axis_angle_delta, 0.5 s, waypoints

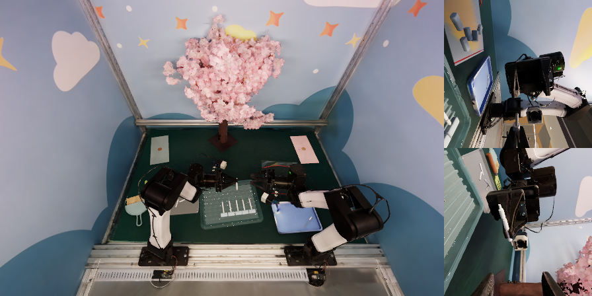R 280 -79 157, 19 98 -9, 18 6 98, 48. L 282 5 137, -2 -100 0, 1 0 100, 4. Camera -128 66 883, 63 0 -77, 0 -100 0

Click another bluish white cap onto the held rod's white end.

right position: 1.3 -10.0 -4.6; rotation: -0.27 0.84 -0.46 53.9; gripper: 4.9
left position: 0.2 0.0 0.0; rotation: -0.01 0.38 0.93 0.6; gripper: 0.1
